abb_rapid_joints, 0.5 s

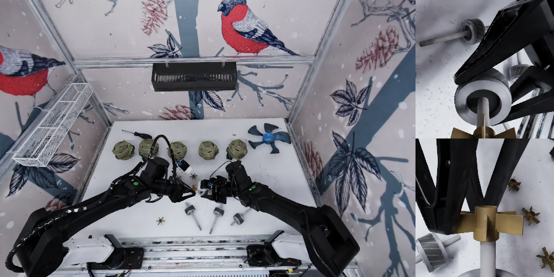R joints 34 72 32 0 -35 -42, 218 -39 132, 20 83 -52, 97 -8 24, 44. L joints -39 74 45 -16 34 -10, 203 15 158, 10 -79 -61, -72 -48 51, 32. Camera -121 -56 880, 64 0 -77, -2 -100 -1
T_ROB_R: MoveAbsJ [34.0,71.7,32.4,0.0,-34.5,-42.3], vmax, fine, tool0;
T_ROB_R: g_MoveTo 43.8;
T_ROB_L: MoveAbsJ [-38.8,73.9,44.7,-16.2,34.1,-10.5], vmax, fine, tool0;
T_ROB_L: g_MoveTo 31.6;

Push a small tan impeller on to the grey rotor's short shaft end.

T_ROB_R: MoveAbsJ [33.8,71.8,32.4,0.0,-34.6,-42.5], vmax, fine, tool0;
T_ROB_R: g_MoveTo 0.0;
T_ROB_L: MoveAbsJ [-40.9,77.3,44.2,-11.5,32.4,-12.3], vmax, fine, tool0;
T_ROB_L: g_MoveTo 21.5;
